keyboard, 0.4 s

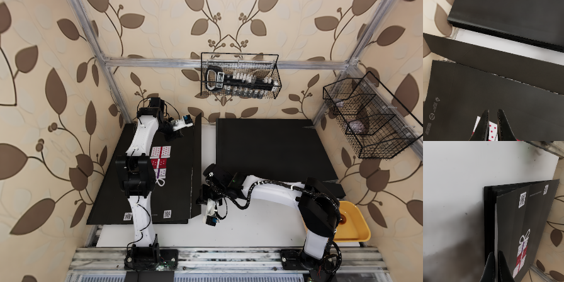R -47 786 322, -65 76 -2, -76 -65 -3, 2. L -145 699 618, 47 82 33, 31 19 -93, 8. Camera 885, 1 77 64, 100 -1 0

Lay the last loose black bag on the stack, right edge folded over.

R> a1 w1 z14 L> x1
